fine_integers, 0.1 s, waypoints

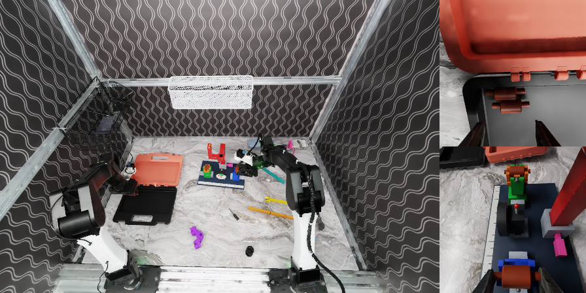R 445 -106 91, 5 81 -59, 100 -9 -4, 43. L 337 420 55, 13 -1 -99, -4 -100 0, 52. Camera -82 -44 870, 66 4 -75, 3 -100 -3
44537,-10553,9139,-17467,-15613,-8433,4331,33653,42002,5542,31301,-645,2027,5221

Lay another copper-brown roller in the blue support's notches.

44728,-10327,9915,-17101,-15488,-8714,0,33730,41976,5448,31335,-689,2144,5170
